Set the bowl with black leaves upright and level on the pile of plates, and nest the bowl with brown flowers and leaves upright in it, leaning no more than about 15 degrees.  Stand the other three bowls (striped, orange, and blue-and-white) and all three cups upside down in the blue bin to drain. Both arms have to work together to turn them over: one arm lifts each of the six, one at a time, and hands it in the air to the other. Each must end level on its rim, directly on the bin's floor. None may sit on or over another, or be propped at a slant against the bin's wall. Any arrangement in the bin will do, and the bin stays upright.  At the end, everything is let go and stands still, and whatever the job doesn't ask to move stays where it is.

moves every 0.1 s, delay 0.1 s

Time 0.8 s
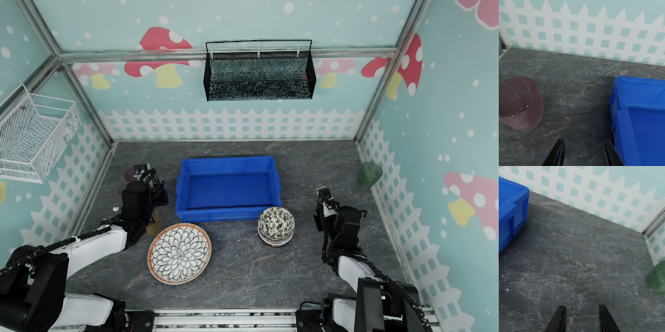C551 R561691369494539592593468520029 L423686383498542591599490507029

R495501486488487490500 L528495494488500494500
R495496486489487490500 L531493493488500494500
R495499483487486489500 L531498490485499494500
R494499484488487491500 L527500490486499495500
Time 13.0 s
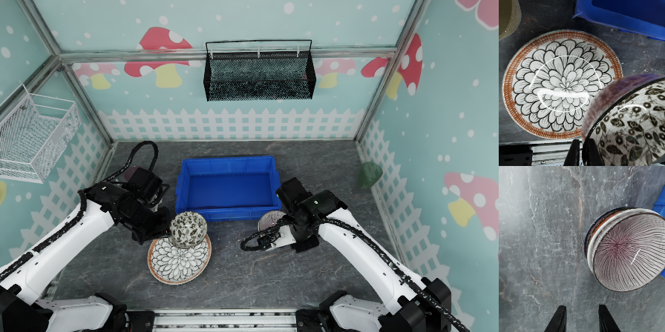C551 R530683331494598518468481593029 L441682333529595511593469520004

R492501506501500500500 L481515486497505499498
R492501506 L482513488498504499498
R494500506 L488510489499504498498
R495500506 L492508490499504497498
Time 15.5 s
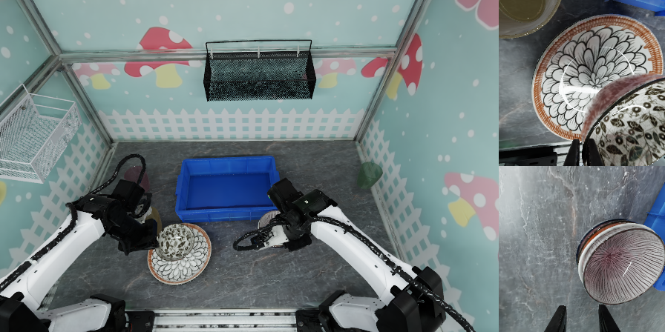C551 R526684333493598519467480592029 L431691329530595507593469518004

R498521507501499499500 L502521503
R499522504 L502519503
R499520504 L502516504500500498498
R499517503500499499500 L502514505
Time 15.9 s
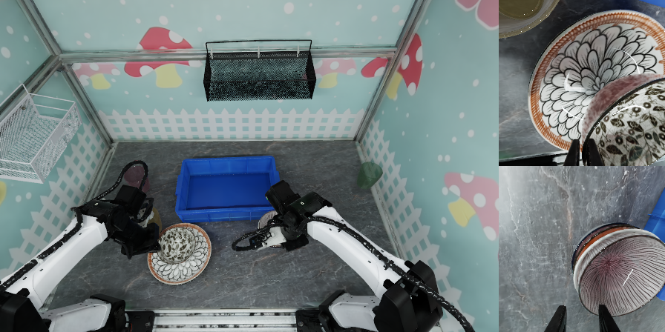C551 R525690335494598520467479592029 L431696329532595506593468518004

R500516501 L502515503499500499498
R501515501 L502514501
R501514500499499498500 L502512501498501499498
R501511500 L502509501
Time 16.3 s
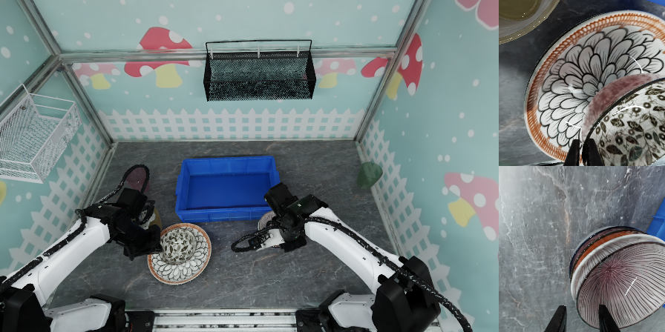C551 R525693336494598520467479592029 L432700329533594506593467518004

R501511499 L501509500
R503512498 L500510499498500500498
R503512497 L500510498
R503510497 L500508499
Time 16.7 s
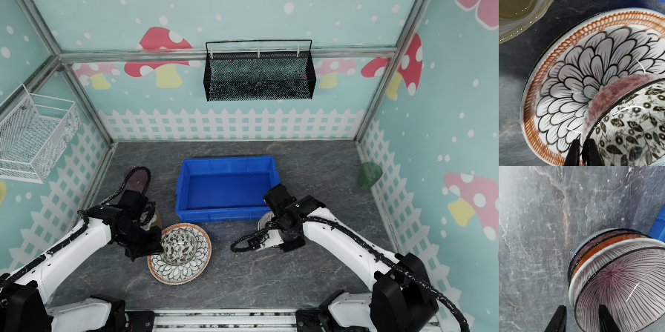C551 R524695336494598519467480592029 L432702329533594505593466518004

R502507497 L500505500
R502506497 L501504500
R502506497498499498500 L500504500
R503506497498499498500 L500504499
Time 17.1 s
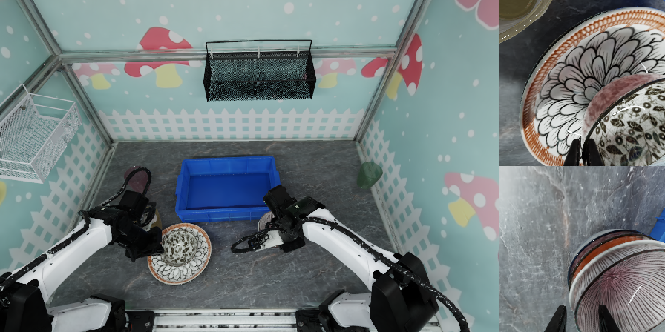C551 R524696336494598520467479592029 L432703329533594506593466518004

R503506496 L500503499
R502504497 L500502499
R501503497
hold
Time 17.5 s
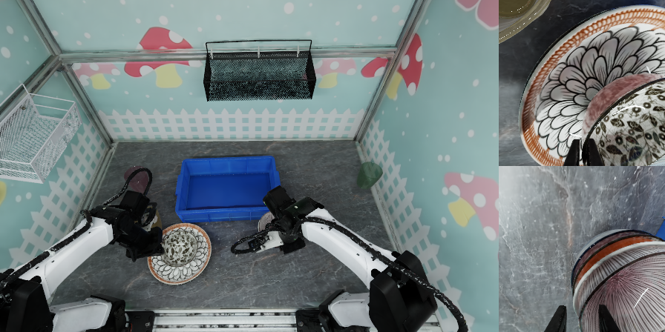C551 R525697336495598519467481592029 L432703329533594504593467518004

hold
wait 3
R500500500500500500472 L500500500499500500526
R500500500500500500472 L500500500499500500526
R500500500500500500489 L499500500499500500518
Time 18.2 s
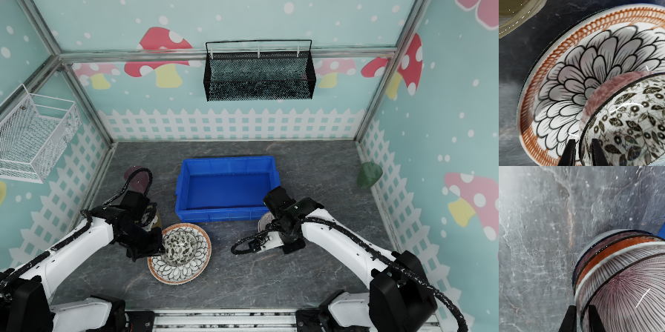C551 R525697336496598519466481592004 L432704329534594504592466518028

L498500500
L497500500
L498500500
L498500500
L498500500
L498499500
L498499500
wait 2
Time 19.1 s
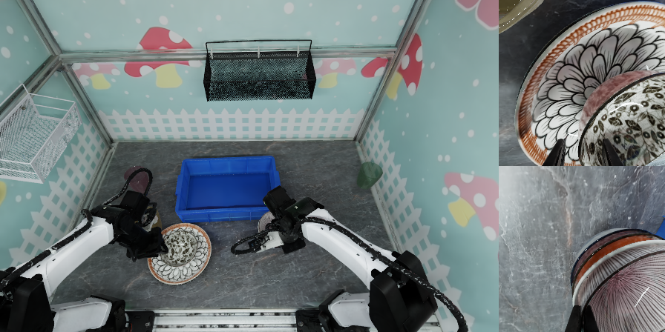C551 R525697336496598519466481592004 L432704329534594503592466518028

hold
hold
hold
hold
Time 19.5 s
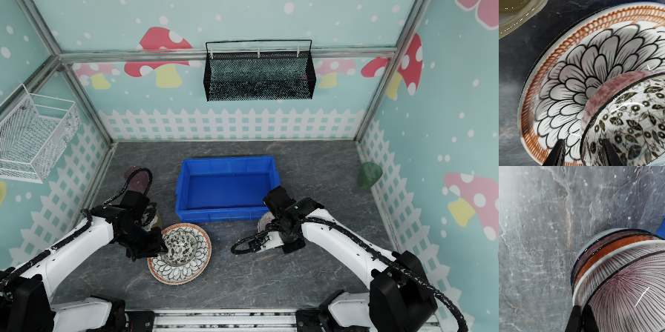C551 R525697336496598519466481592004 L432703329534594503592466518028

hold
R501493499 L500494500500500500540
R501485499 L500488501500500500540
R499465499500500501498 L503473502502499498521
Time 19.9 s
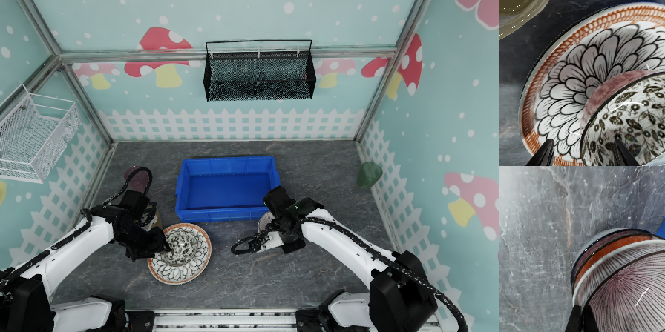C551 R525697336496598519466481592004 L432702329533594503592467518068

R497445500500501503498 L505462501503498495500
R486445505502503511498 L511463501504496490500
R477455506503504520498 L516469500505495485500
R471472504501505525498 L521478499504494482500
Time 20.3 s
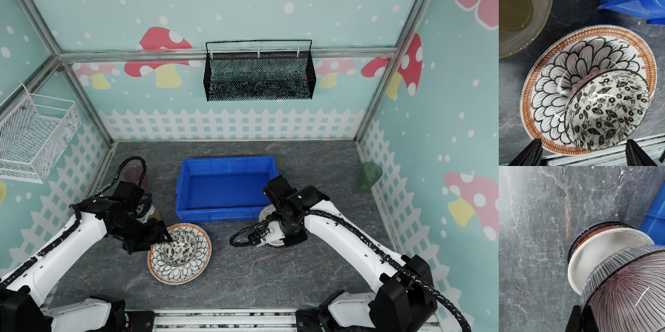C551 R523685336492598518467481592004 L433691332539592510590460517068

R467476505502506529498 L524481502505494480500
R462475510504507532498 L526482505507494479500
R458475513506507534498 L526484508508494478500
R458475515506507535498 L526484509508494477500
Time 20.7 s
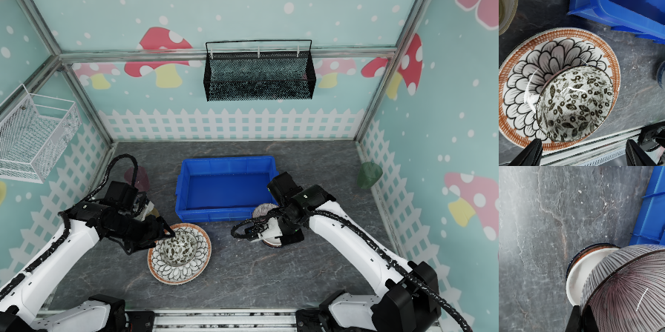C551 R517683335473595515477478595003 L439686332552584518581445520068

R457473516507506536498 L527483511508494477500
R457470518507505537498 L527481512509494476500
R456466519508505538498 L528479513510495476500
R456463519508504539498 L528478513511495476500
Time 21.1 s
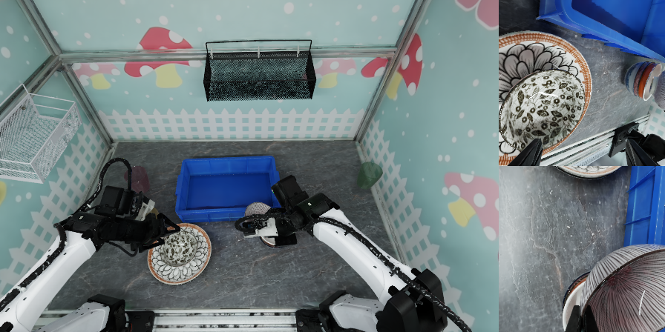C551 R509683336452586516489476596003 L444682335564571528568430522068

R457460519508503540498 L528476514512495476500
R458456519508502540498 L529475514512496476500
R460453519508502540498 L528473515512496475500
R462450518509501541498 L528472515513496475500
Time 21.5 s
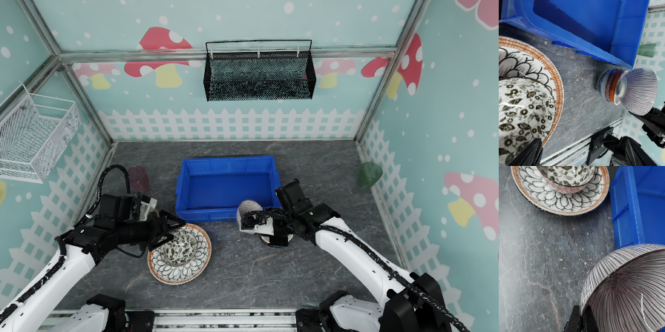C551 R502683337433572518502477597003 L450679338574556538553417520068

R464447517509500541498 L528470515513496475500
R467443516509500541498 L527467515514496475500
R469440515509499541498 L526465515515496475500
R473438513509498541498 L524464515515495476500
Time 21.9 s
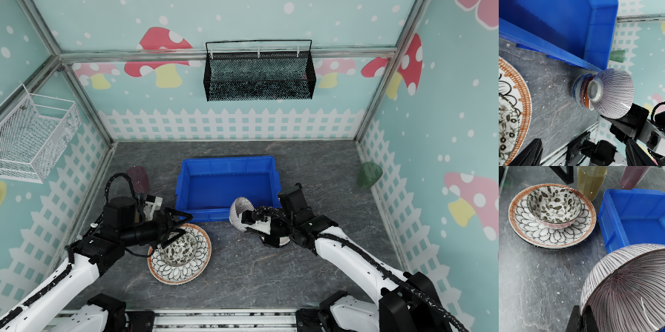C551 R496682339419556520512483598003 L456676341580541544538409517068

R476437512509498540498 L522464515516494476500
R480437511509497538498 L521463516515494476500
R483438509509497537498 L520464515515493476500
R488441507512497529498 L514466511514495481500
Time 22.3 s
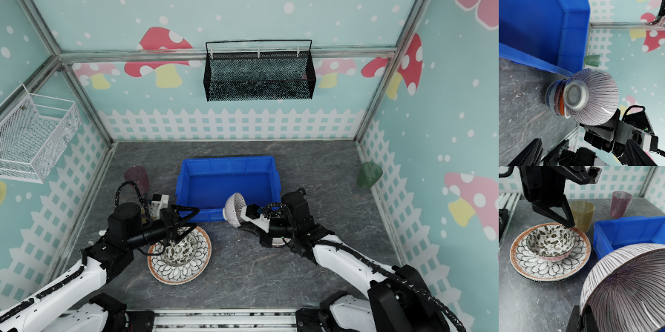C551 R491679341407531522521495598003 L464672345583522551519402512068

R491442504513496526498 L512466509514496483500
R493443503514496523498 L510467508513496485500
R495449502513497521498 L511472506511497486500
R497454501512497518498 L510476503509498488500
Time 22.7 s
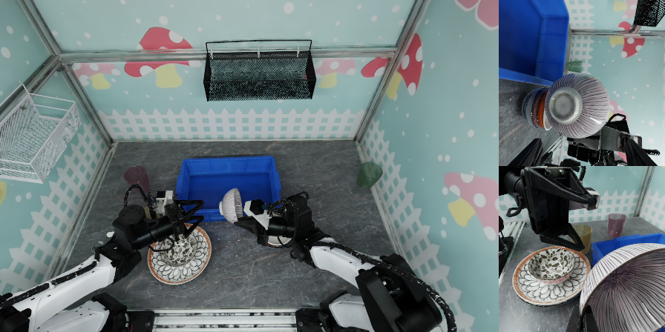C551 R489674342404517522522500597003 L468668348583511555509401506068

R498456500513497516498 L507478502509498489500
R498456501514497515498 L506479501509499490500
R499459500514498514498 L507481501508499491500
R500461500513498513498 L508482501508500492500
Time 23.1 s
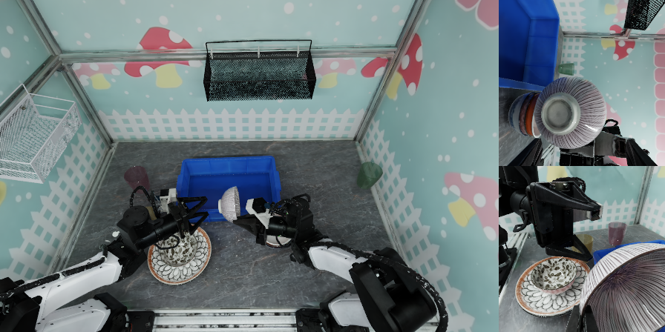C551 R489672342403511522522503597003 L470666350582506557504400504068

R500462499513498512498 L507482499507500492500
R500463499514498511498 L504481499508500493500
R500464500514498510498 L502479497508500493500
R500465500514498509498 L502479497508500493500
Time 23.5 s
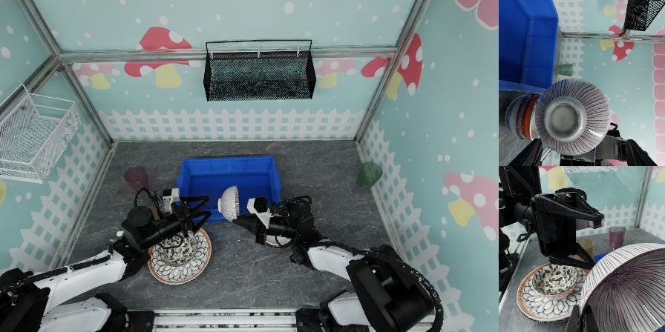C551 R489671342403508521522504598003 L471666351582505558503400504068

R500468500513499508498 L502481496507501494500
R500472500512499507498 L502482496507501494500
R500476501511500506498 L501484497506501495500
R500480501509500505498 L501487497505501496500
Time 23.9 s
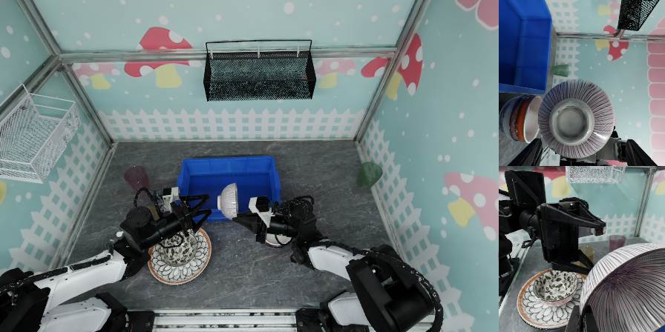C551 R489667342402502520520499598003 L472664350582500557500400501068

R500484501507501503498 L500492498504500497500
R500489502504501502498 L500496498
R500493502
R500497502
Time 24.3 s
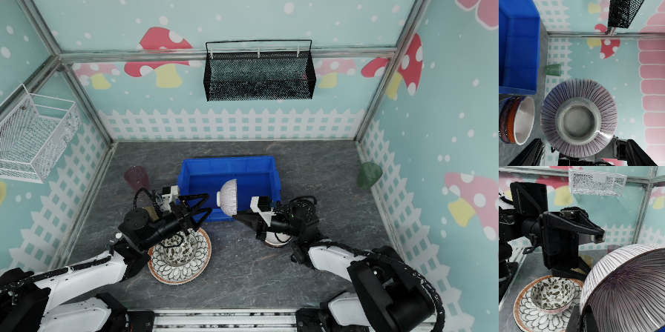C551 R489663342402498520520494598003 L472661350582496557497400497068

hold
hold
L500502500
L500502500
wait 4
R500502501
R500502500 L503501502499499500500
R500502500 L505500505500497500500
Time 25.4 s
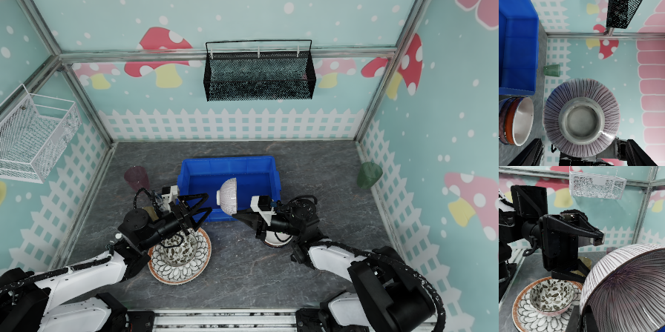C551 R489663342402498520520494598003 L472661350582496557497400497068

L509500507
L511498509
L511492510502498498500
L510485511504498497500
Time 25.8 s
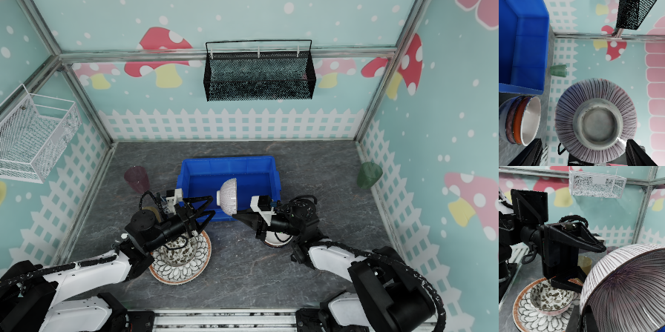C551 R489663342402498520520494598003 L475667350581501559500400502068

L510480511505498496500
L507480509505499496500
L507481508504499496500
L508483508504500497500
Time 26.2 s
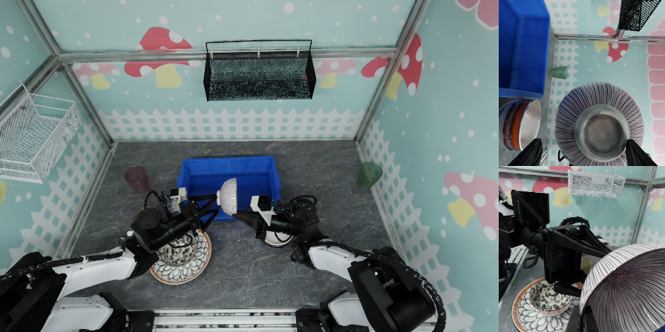C551 R489663342402498521521494598003 L477666352580500559500400501068

L509483508504500497500
L507484507504500497500
L504485505503500497500
L503485505503500497500
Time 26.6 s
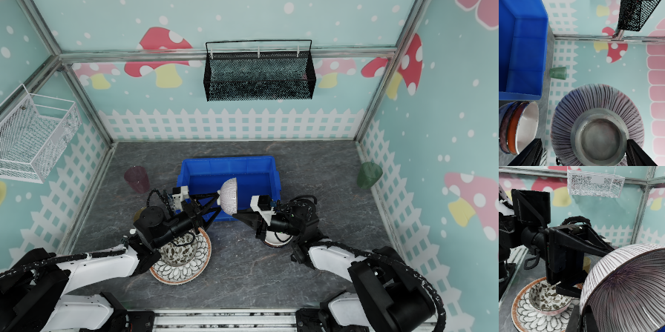C551 R489663342402498521521495598003 L478666353580500559499400501068

L503485505503500497500
L503485505503500497500
L502487504503500497500
L501492502
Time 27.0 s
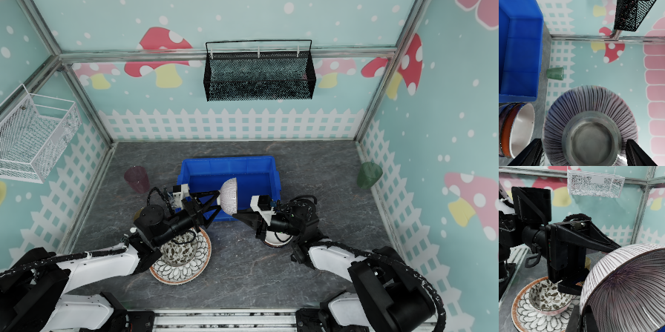C551 R489663342402498521521495598003 L479663354580497559498400499068

L500497501
hold
hold
L500499500500500500460
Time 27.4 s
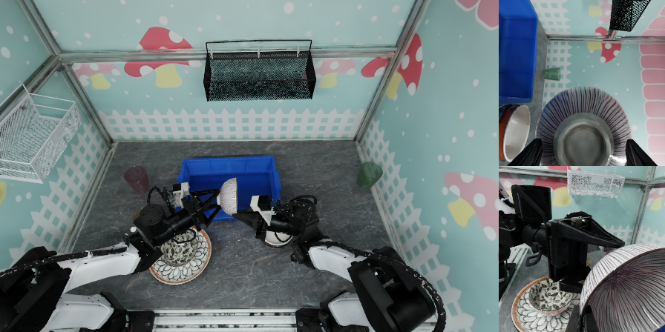C551 R489663342402498521521495598003 L479662354580496559497400498068

L500499500500500500460
L500499500500500500460
L501500499500501500461
L501499499500501500461
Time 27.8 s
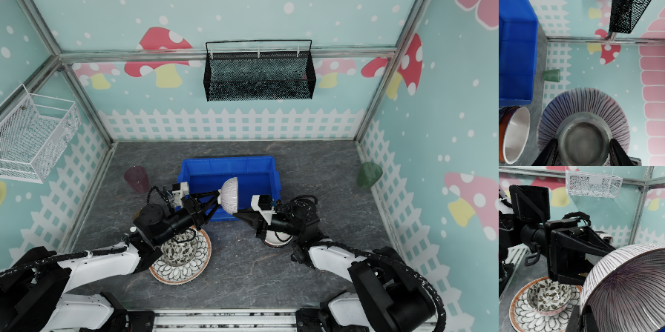C551 R489663343402498522522494597003 L478662355580496560497400498040

L501500498500501500461
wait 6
R500501500500499500526
R500501500500499500526
R500502500500500500518
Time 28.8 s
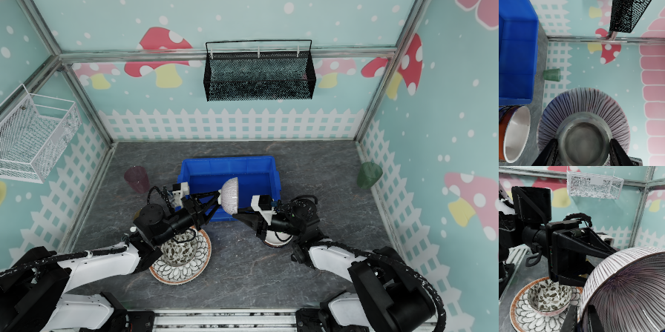C551 R489662342402497520520492598027 L479663354581497559497400499041

R500505502 L499497501
R500506503497501499500 L499497502
R500507504497501498500 L499497502
R508507503497501498500 L493497502501499500490
R515507502497501497500 L487497503
R528511506497503493500 L483498507503500506490
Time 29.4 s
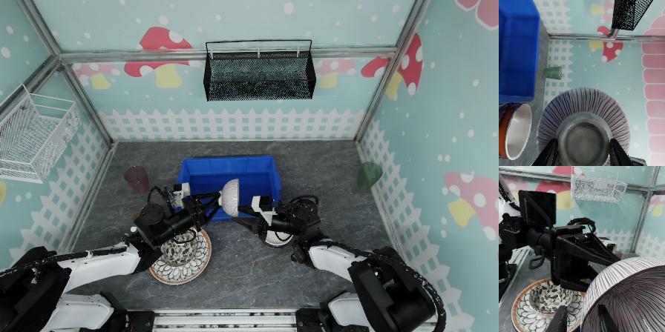C551 R491661342402497520520492598028 L479663354581497559497400499041

R536514508497503489500 L479499510504502510490
R535519510497503486500 L486501513505504515490
R528523512495502484500 L495501514506506518490
R523524513494501482500 L503500514507508519490
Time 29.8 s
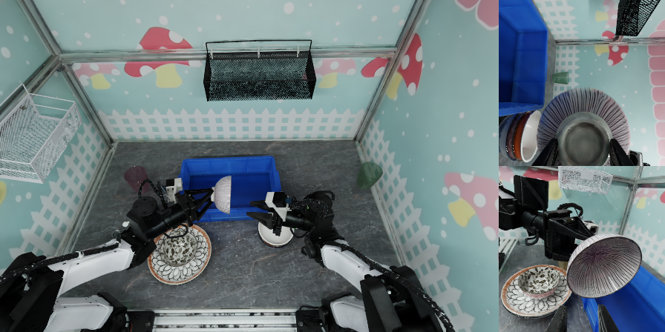C551 R502663348404506528527487596028 L473663359581504558508400496041

R523525513494501481500 L504504515506508521490
R527527513493501480500 L503511517505507522490
R529530512493501479500 L502515517504507523490
R533534512491502477500 L502516515503507522490
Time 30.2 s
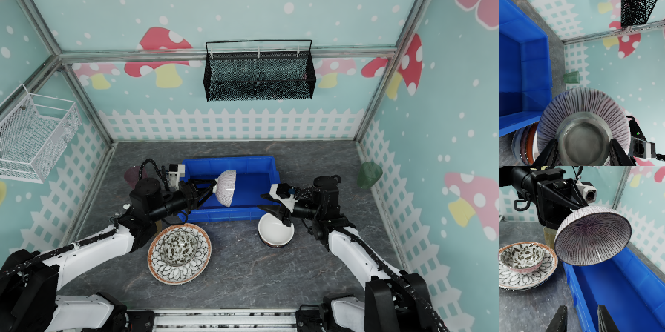C551 R510666356408523533529481594028 L475661365583514554525404488041

R535537510490502476500 L501515515503506521490
R528532503491502480500 L500513510502505516490
R530530502491501480500 L500513510502505516490
R533529503490502479500 L499512511502505517490
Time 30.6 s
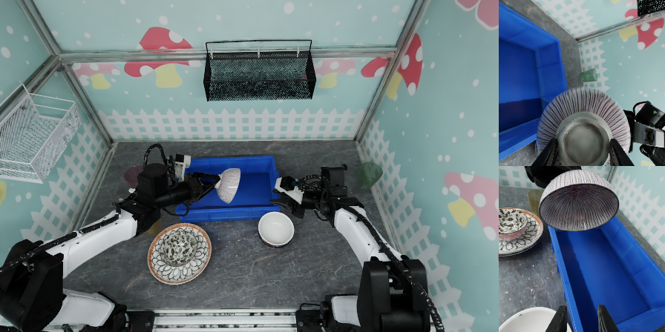C551 R519672361416542535528478594028 L476663369582526551539409483041

R530523505491502482500 L500509510502505515490
R532522505491502481500 L499507511503505515490
R534522504491502480500 L498509512503505516490
R532519504491502482500 L498510511502504514490
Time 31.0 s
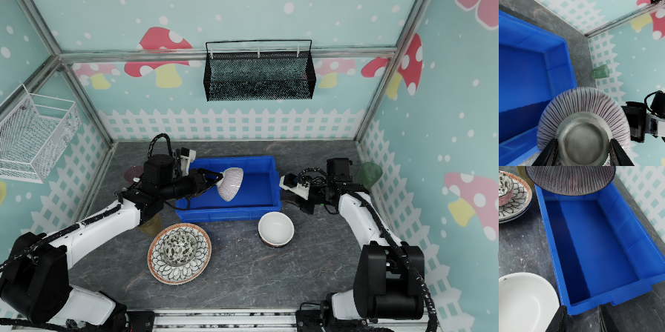C551 R528676368427558536527475593028 L477664373581535548550416478041

R535519504491503481500 L497511513502504515490
R537519503490503480500 L496511513502503516490
R533517502490503483500 L496510512502503515490
R536516503490503481500 L496509512503503516490
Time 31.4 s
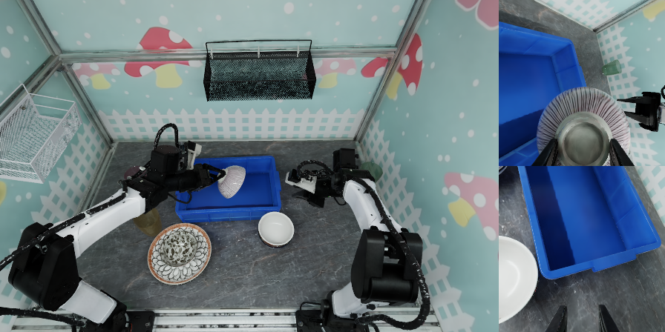C551 R539679373441571538525472593028 L478665377578543546558423473041

R538517503489503480500 L497511512502503517490
R534514502490502483500 L497511511502503515490
R537514501490503482500 L497511511502503516490
R540515500489503480500 L496512511502504517490
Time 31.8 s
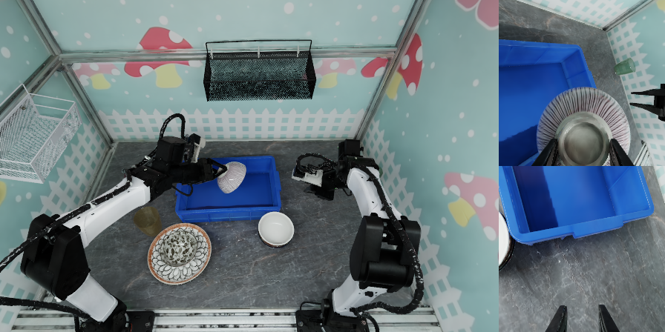C551 R548682378456582537523470593028 L478665382573550546567432469041

R535512499489502482500 L497511510501504515490
R538512501489502481500 L499511510502504516490
R541513500488502480500 L499512508501505517490
R536512498488502483500 L499511507501504515490
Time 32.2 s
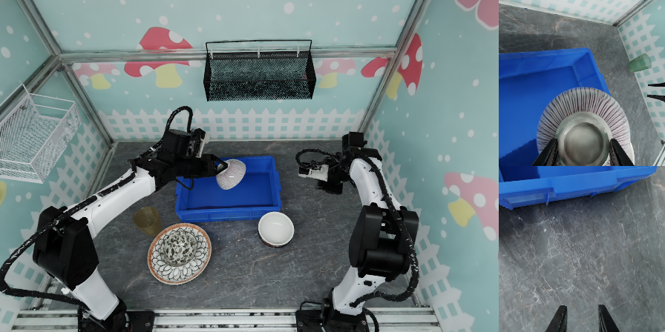C551 R559683384473590535519469593028 L479666386567558546574443464041

R539511497488502482500 L498511508501504516490
R541511497487501480500 L497512508501504518490
R536509496488501483500 L498512507501504516490
R539509496487501481500 L498512507501504517490
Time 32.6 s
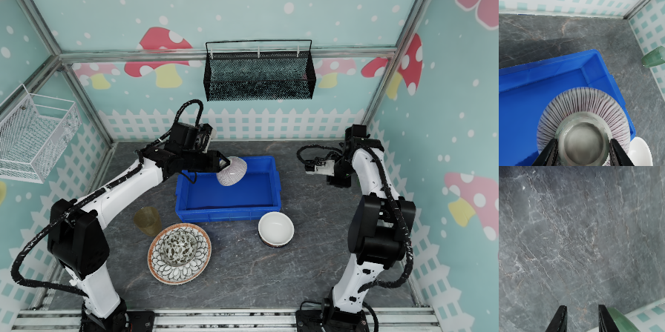C551 R570684389491594532515470594028 L480667391561564546579454459041

R542509495486501480500 L497514507500504518490
R536508494487501483500 L497512507500503516490
R540508494486500481500 L496512508501504517490
R542508493485500480500 L495513507500504518490
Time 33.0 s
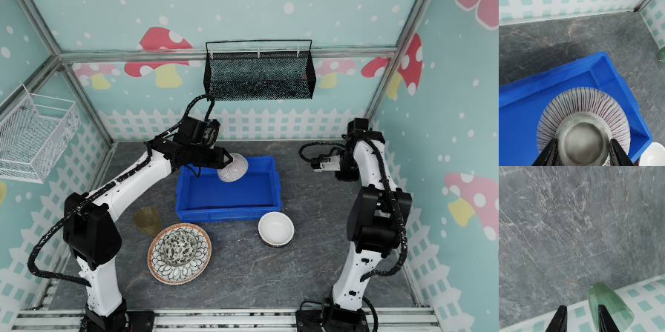C551 R580685392508596527511473596028 L481668395555570547582465455041

R537507493487500483500 L495512506500504516490
R539507493486500482500 L495514506500504517490
R542507492485499480500 L494516506500504518490
R537505494486499482500 L495514506500503517490
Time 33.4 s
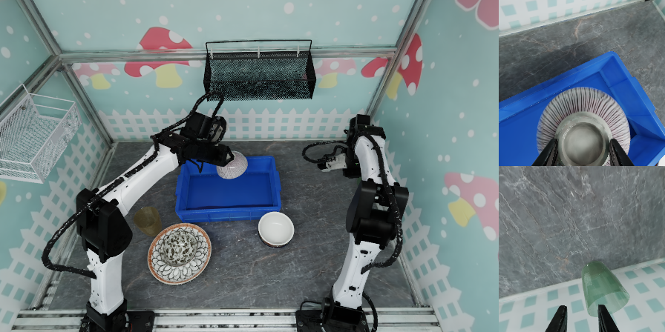C551 R591686397525594522506476597028 L482668399547574548584478451041

R535508491486499484500 L495517504499503516490
R532508489486500486500 L493518501498502515490
R530508489487500487500 L493518501498502513490
R526507489488500488500 L492517500498502512490
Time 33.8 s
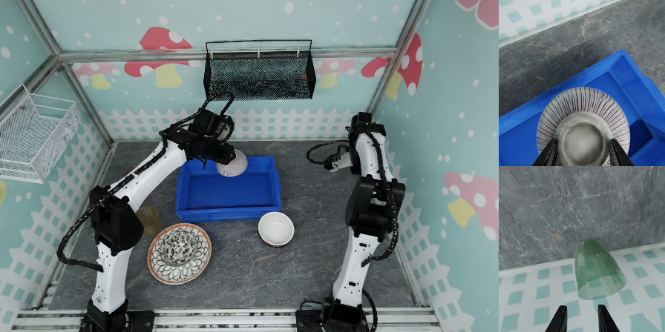C551 R600687399538591517502480598028 L482671402541577548585488449041

R522507489489500490500 L493516500498502511490
R516506489490500493500 L493513498498501509490
R515506490491500494500 L494512498498501508490
R514507490492500495500 L494513497498501507490
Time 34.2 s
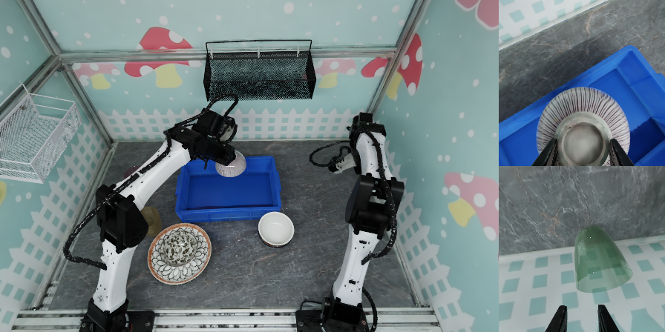C551 R604688399544589514500484599028 L482673403537579548585492447041

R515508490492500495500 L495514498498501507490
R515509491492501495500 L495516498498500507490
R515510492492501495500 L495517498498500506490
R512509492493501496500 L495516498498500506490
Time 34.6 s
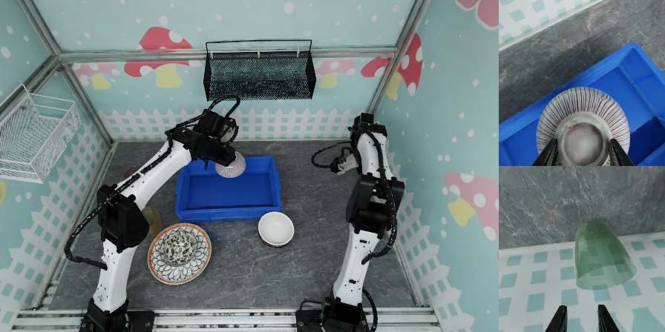C551 R607689399546588513499486599028 L482674403536580549584495447041

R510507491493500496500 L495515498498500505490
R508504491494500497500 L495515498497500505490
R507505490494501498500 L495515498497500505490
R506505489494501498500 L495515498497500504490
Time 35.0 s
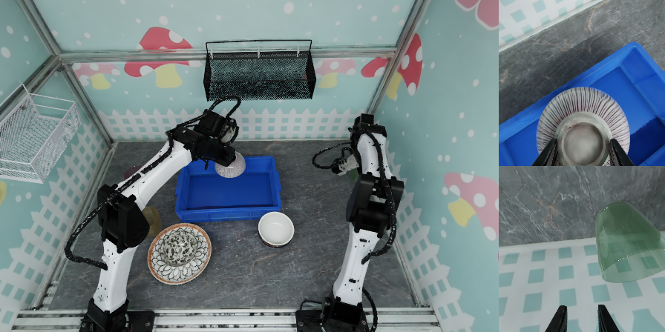C551 R608689400548587513498486599028 L482674403535580549584495447041

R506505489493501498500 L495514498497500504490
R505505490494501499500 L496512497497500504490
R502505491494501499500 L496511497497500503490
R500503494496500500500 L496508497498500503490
